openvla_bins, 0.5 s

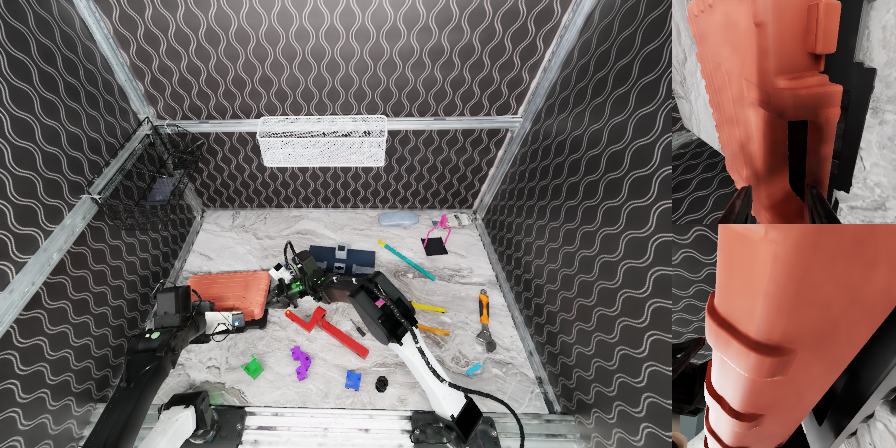R -219 247 878, -91 42 0, 27 59 76, 0. L -345 250 791, -1 7 100, 4 100 -7, 38. Camera 870, -3 -66 -75

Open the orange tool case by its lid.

128 130 129 126 130 127 0 128 128 128 128 128 128 103
